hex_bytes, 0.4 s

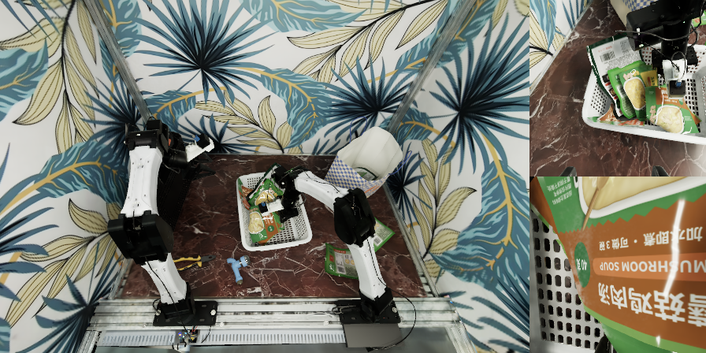R 90 829 435, -17 96 -21, -23 17 96, 12. L -174 567 494, 75 60 29, 32 6 -95, 50. Camera 880, 2 78 62, 100 -2 0

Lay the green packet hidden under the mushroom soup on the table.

8128474E276E83584BFFF80080080080080080071C
